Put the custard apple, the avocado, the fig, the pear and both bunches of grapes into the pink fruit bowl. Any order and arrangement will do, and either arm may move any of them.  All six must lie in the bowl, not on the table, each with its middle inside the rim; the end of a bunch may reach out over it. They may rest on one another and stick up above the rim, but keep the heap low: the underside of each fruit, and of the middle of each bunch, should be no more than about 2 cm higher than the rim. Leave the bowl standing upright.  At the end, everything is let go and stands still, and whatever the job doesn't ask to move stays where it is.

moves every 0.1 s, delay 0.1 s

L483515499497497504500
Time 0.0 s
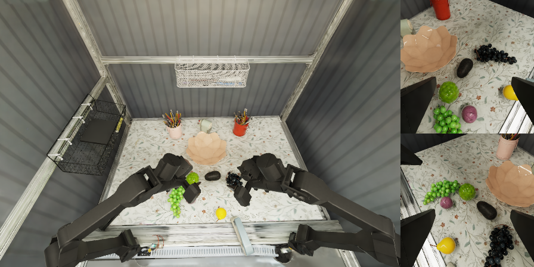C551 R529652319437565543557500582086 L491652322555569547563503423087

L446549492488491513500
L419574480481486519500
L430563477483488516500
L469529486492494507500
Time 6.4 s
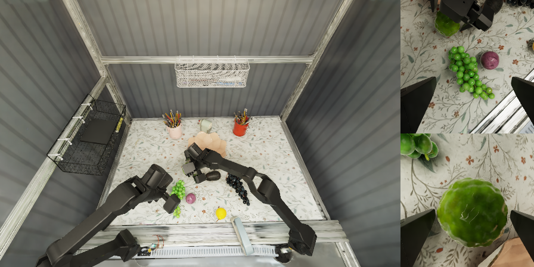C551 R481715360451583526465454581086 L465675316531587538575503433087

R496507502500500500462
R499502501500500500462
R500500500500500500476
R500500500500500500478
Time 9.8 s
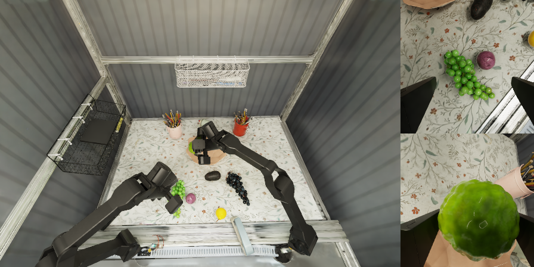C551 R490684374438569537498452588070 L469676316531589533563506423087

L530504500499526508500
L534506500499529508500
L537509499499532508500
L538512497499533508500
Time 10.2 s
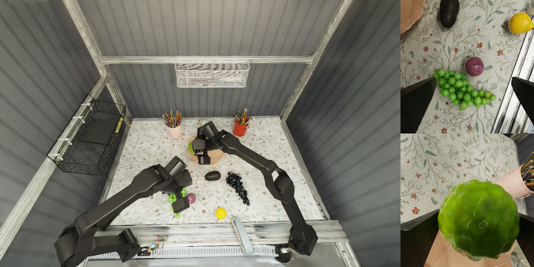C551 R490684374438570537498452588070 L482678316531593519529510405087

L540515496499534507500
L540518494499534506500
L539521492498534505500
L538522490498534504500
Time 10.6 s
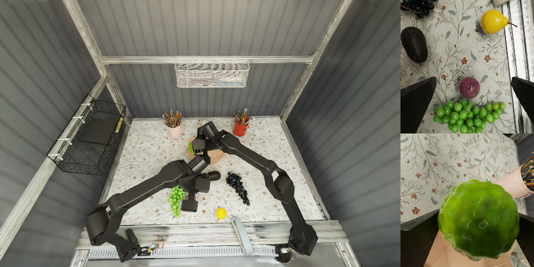C551 R490684374438570537498452588070 L497684314528596502482508402087

L536524488498532503500
L534524487498530502500
L530524487497528501500
L525523487497525500500
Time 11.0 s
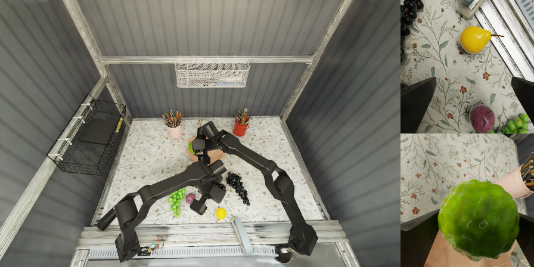C551 R490684374438569537498452588070 L511694309522597487441502419087

L521520489498521500500
L517517490498517500500
L513512492499512500500
L507508495499507500500
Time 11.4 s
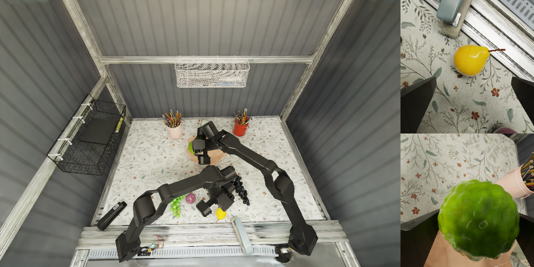C551 R490684374438569537498452588070 L518702304516596478421499438087

L503503499
hold
hold
hold
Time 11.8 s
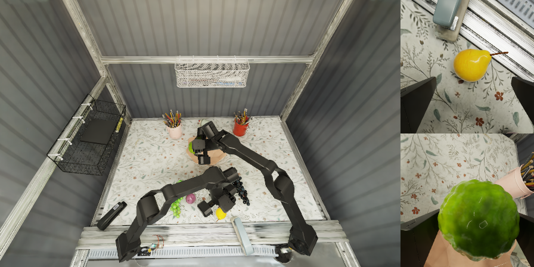C551 R490684374438569537498452588070 L520703304515596477419499442087

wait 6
R505506507497503501490
R517523523490509504490
R533540541482517507490
R545551550477522509490
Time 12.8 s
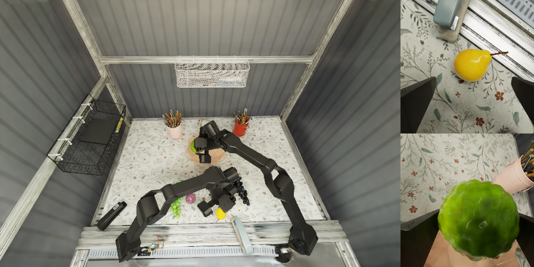C551 R494689380438570536507460591070 L520703304516596477419499442087

R544547543478521509490
R531532528485514507490
R513513511494506503490
R501502501
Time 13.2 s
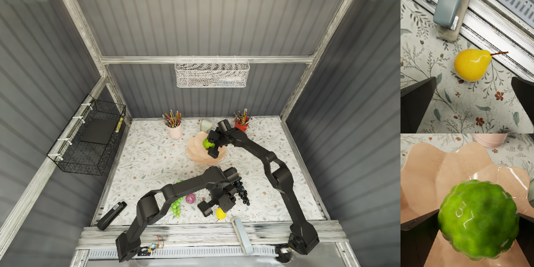C551 R509705394440573534535485593070 L520703304516596477419499442087

R497500498
hold
R501498501
hold
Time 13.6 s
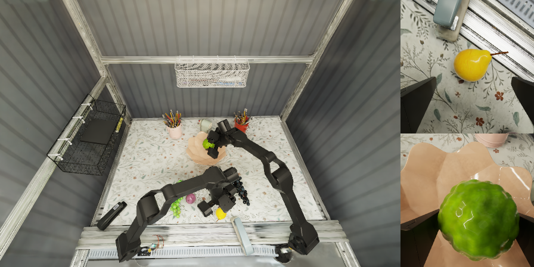C551 R509705394440573534535486593070 L520703304516596477419499442087

hold
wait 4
R499503501 L501505499501505498500
R498507502 L503509498502511496500
R496508501 L504512497503515494500
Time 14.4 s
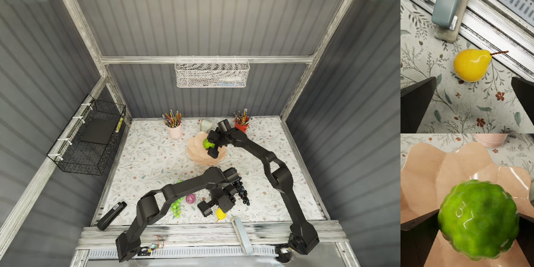C551 R509705394440573534535485593070 L520704304516596477416500445087

R497509501 L504511498503516494500
R497510501 L503511497502516495500
R496509502 L502511497502516495500
R496510502 L503511497502516494500
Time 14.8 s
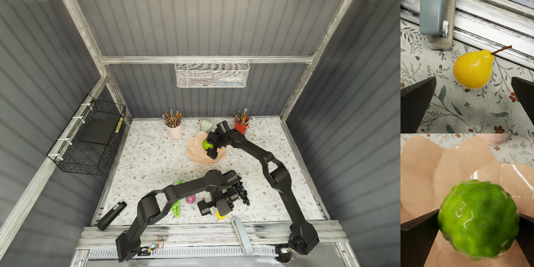C551 R508708395440573534535485593070 L521708303518595476408508462087

R496510501 L503512497502515494500
R497509502 L503512496502510496490
R497509502 L503511497501505498490
R496508501 L504511497500501500490
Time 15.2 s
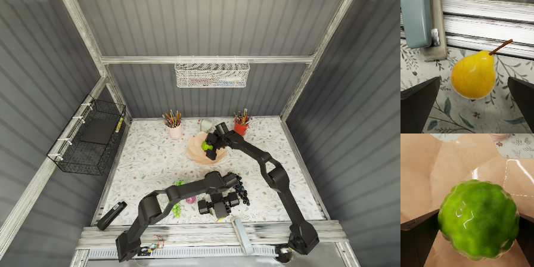C551 R507712396440573534535485593070 L521714301520594474403516482076

R495509501 L503511496500501500494
R497506501500500501517 L502507498500500500460
R499502500500500500517 L500503499500500500465
R500500500500500500515 L501499500500500500473
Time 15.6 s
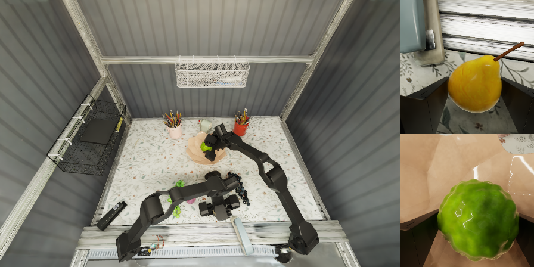C551 R505715396440573534535485593071 L522717300520594474403516483056

L500499500500500500481
L501499501500500499481
L500500500500500500481
hold
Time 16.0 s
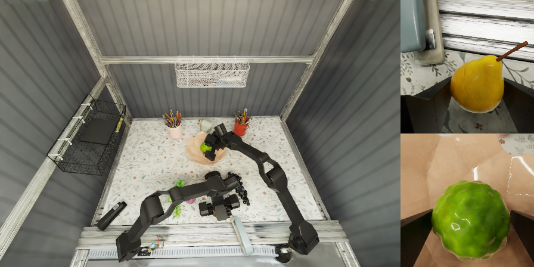C551 R505715396440572534535485593085 L522717300520594473403516483048

hold
R505497497 L499495501
R509490494 L497489502
R521479487499500499500 L491476508500498500490
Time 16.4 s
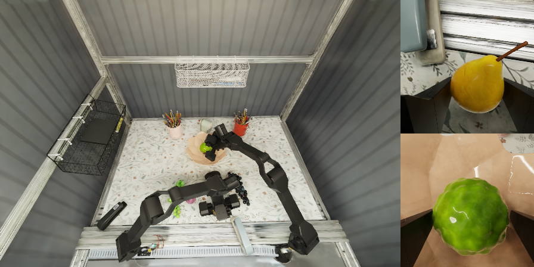C551 R506714395440573534535486593085 L522716301520594474403516483047

R529468482 L483467515500497500490
R533464477499499497500 L475462523499491500490
R533463475499499496500 L472461527498485499490
R533466473498499495492 L470463529498481499490
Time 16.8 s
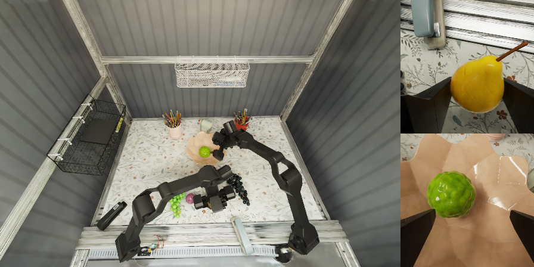C551 R517701388442574533534486593085 L515703307522594475405516475047

R532467473498499495492 L468465529498481499490
R530468474498499495493 L467466530497481500490
R529469473499499495500 L467467530497480500490
R527469473499499495493 L468468530498481499490
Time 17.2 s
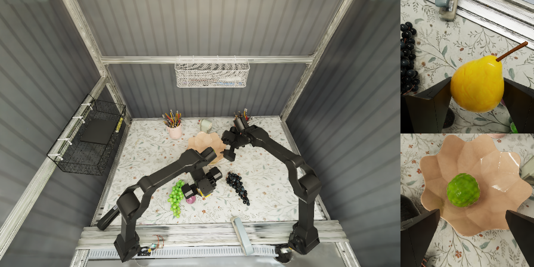C551 R529687377446579530531486594072 L503689320529593479415515450047

R527471473499499496500 L468469529498483499490
R520478481 L476477522498489500490
R513487487499500499500 L484485514499493500490
R506495494 L494494505
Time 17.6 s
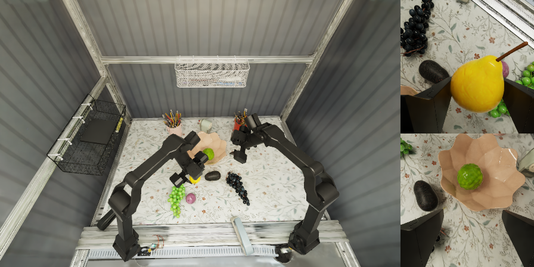C551 R538676369449581528530486594067 L492678330533593483427514433047

R502498498 L497498502
hold
hold
hold
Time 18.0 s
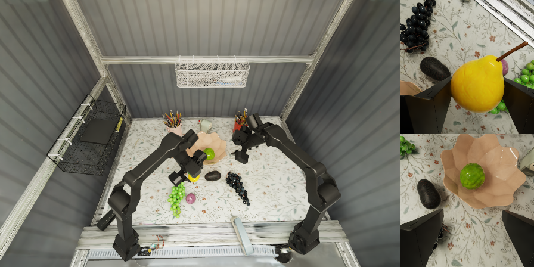C551 R539675367449581528530487595067 L491677331534593484428514432047

hold
L501501501499499500490
L502502505499496501490
L503504511499492501490
L504507516499487502490
L505510521499483502490
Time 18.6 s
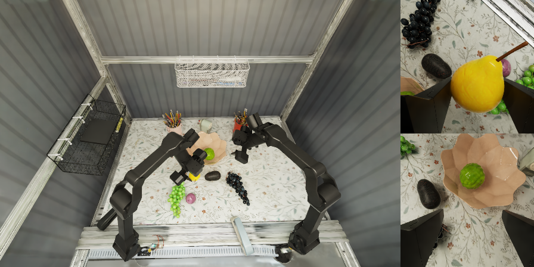C551 R539675368449581528530487595067 L492678332534593485432513428047

L507511525499480502490
L507513529498478502490
L508515531498476502490
L507515534498474501490
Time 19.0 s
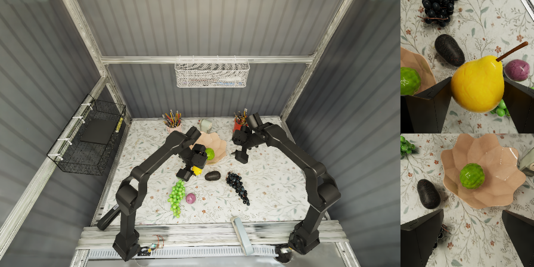C551 R539675368449581528530487595067 L495683343534594494456510411047

L507516536498472500490
L507516536498471500490
L506517535498471499490
L505516535498471498490
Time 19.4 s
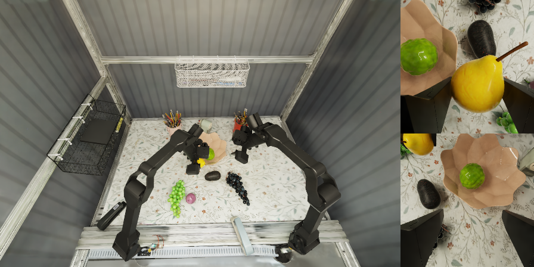C551 R539675368449581528530487595067 L499690357533594505493507400047

L505516534498472497490
L504515532498473497490
L503513529499475497490
L502512525499478496490
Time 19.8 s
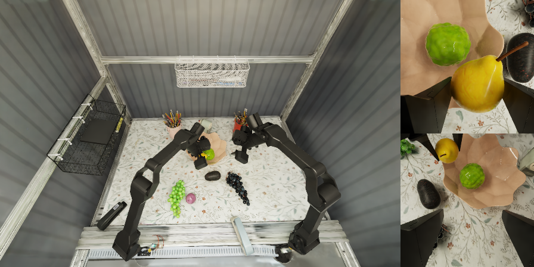C551 R539675368449581528530487595067 L501697370532594515532505405047

L502511522499482496490
L501510518499485497490
L500507513499489498490
L500504507499493498490
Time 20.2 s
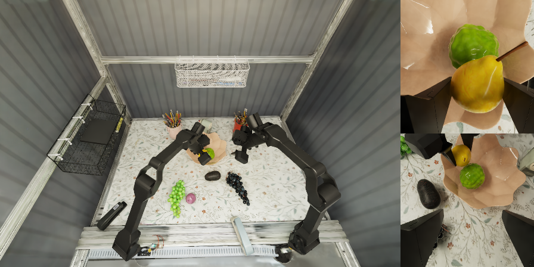C551 R539675368449581528530487595067 L501701377531593522552503415047

L500501503500497499490
hold
hold
hold
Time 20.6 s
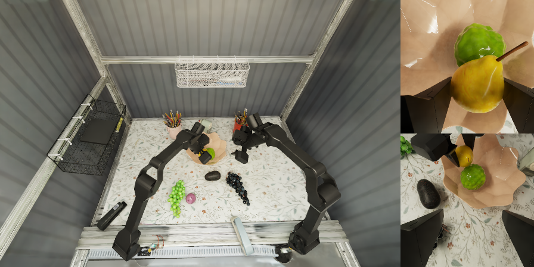C551 R539675368449581528530487595067 L501702379531592523557502418047

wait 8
L495500503
L490500505
L487499507
L488500507
L488502507
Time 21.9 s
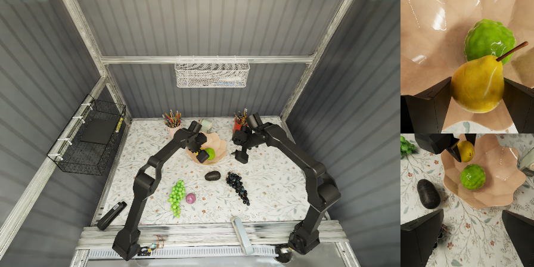C551 R539675368449581528530487595067 L497702382531592524558502418047

L489504507
L491509506
L493511506
L496513505
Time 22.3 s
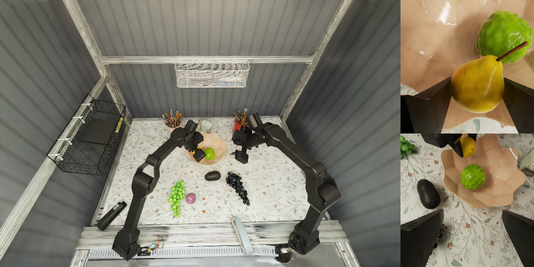C551 R539675368449581528530487595067 L493704384531592523558502418047

L498514505
L500514504
L501514503
L501508501499500500522
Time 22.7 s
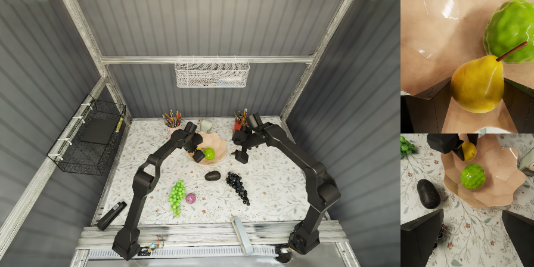C551 R539675368449581528530487595067 L493709386531592523558502418047

L500503500499500500522
L501500500500500500518
hold
hold
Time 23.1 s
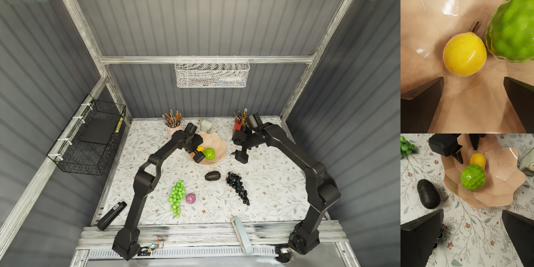C551 R539675368449581528530487595067 L493711386530593523557501418068

hold
hold
hold
L498495499
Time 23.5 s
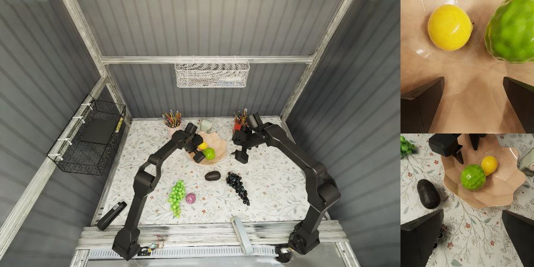C551 R539675368449581528530487595067 L493711386531592523557501418068

L495490497
L488479492500504501500
L482471490500508501500
L477467489501512501510
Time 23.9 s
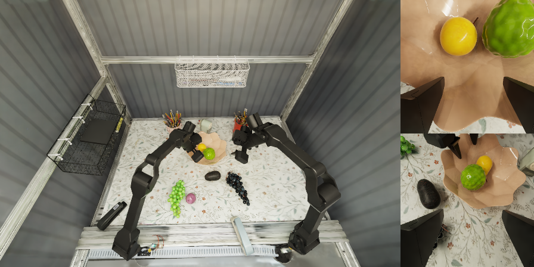C551 R539675368449581528530487595067 L490705384531593522555501416068

L474469488501515501510
L473473488501515501514
L471475489500514501507
L478482492500510501505
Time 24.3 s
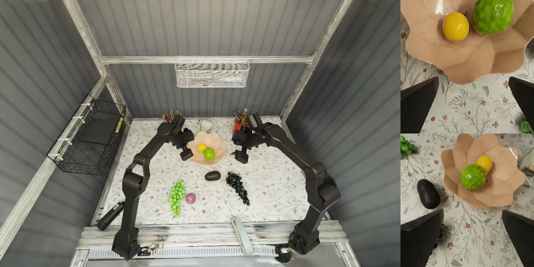C551 R539675368449581528530487595067 L480693380534593516538502407084

L485489494500506501500
L494496497
L499499499
hold
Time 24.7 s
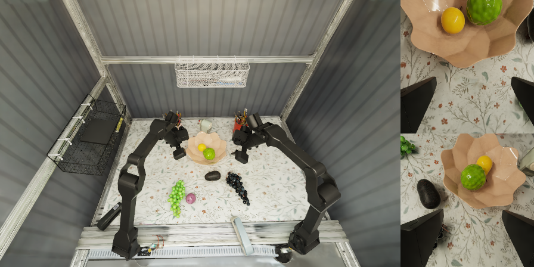C551 R539675368449581528530487595067 L474688378535593513531502405086

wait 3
R493510495500499498500
R477535484499498495500
R462562468497497491500
R458576454497497489500
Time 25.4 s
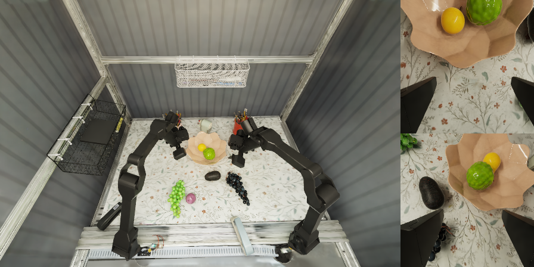C551 R533684363452584526526486595067 L474688378535593513530502405086

R467571452498498489500
R482548464500499493500
R494520485
R499503498
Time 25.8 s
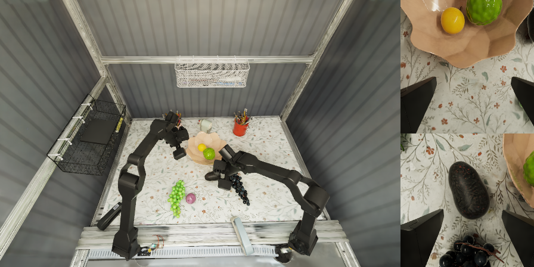C551 R522708347463590523521485596067 L474688378535593513530502405086

R500498501
hold
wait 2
R497504502
R495509504
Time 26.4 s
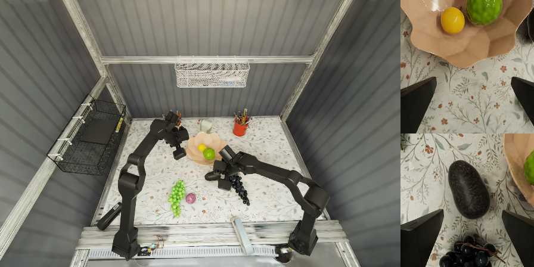C551 R523708347463590523522484596067 L474688378535593513530502405086

R494512504
R493512503499501500500
R493512503
R494512503
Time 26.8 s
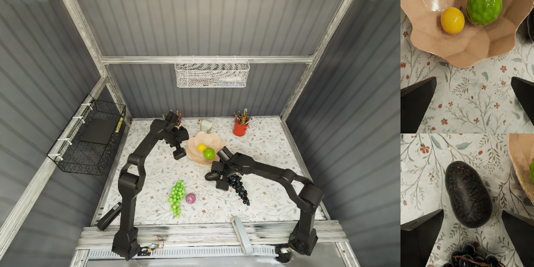C551 R520712348463590523522484596067 L474688378535593513530502405086

R494513503500501499500
R494513504
R493512503
R493512503
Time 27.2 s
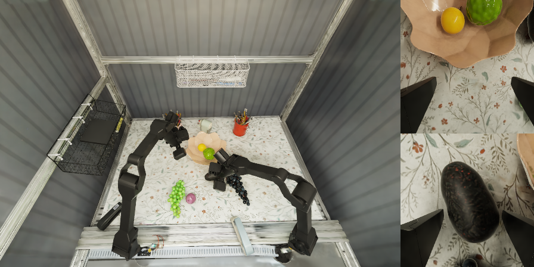C551 R518718349464590523523484596067 L474688378535593513530502405086

R496506502500500501462
R499502501500500501462
R500500500500500500476
R500501500500500500479
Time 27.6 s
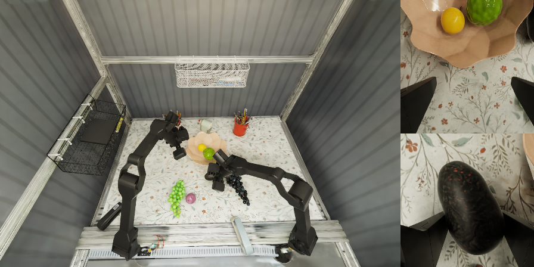C551 R517720350464590523523484596050 L474688378535593513530502405086

R499500500500500500480
R500500500500500500480
R500494500
R501488500
R503474498501501502490
R506464497501501504490
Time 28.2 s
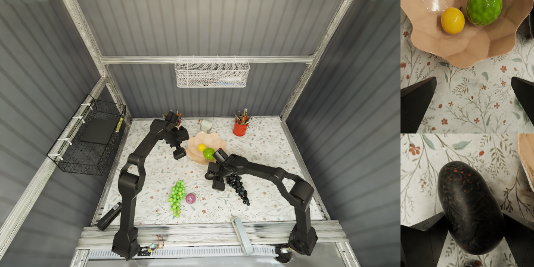C551 R517717350463590523523484596050 L474688378535593513530502405086

R511458493502501506490
R517460490502502507490
R520465487502502507490
R523469486501501507490
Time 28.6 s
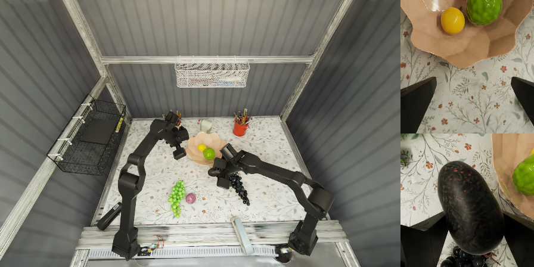C551 R520703348458587526525483595050 L474688378535593513530502405086

R519478489501501505490
R513487492
R506495496
R502498499
